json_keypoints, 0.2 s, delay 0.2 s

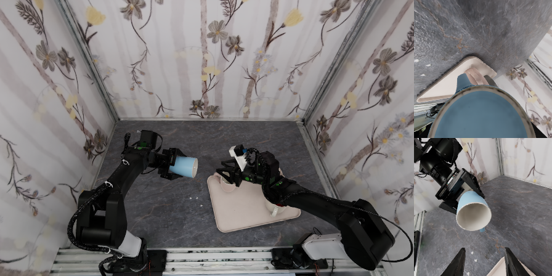R 289 -11 206, 41 88 -25, 84 -47 -27, 45. L 325 154 163, 21 -73 -65, 85 -20 50, 79. Camera -130 70 900, 63 -3 -77, -2 -100 2
{"right": {"points": [239.6, -116.3, 236.2, 261.3, 4.2, 214.6, 316.0, -26.3, 197.1]}, "left": {"points": [299.0, 241.2, 240.9, 366.5, 144.2, 187.2, 282.7, 163.7, 138.1]}}

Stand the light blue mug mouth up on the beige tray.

{"right": {"points": [237.7, -115.7, 239.2, 257.6, 5.7, 220.4, 313.6, -23.8, 203.7]}, "left": {"points": [285.6, 226.1, 248.2, 325.2, 120.3, 198.6, 275.7, 130.1, 171.4]}}
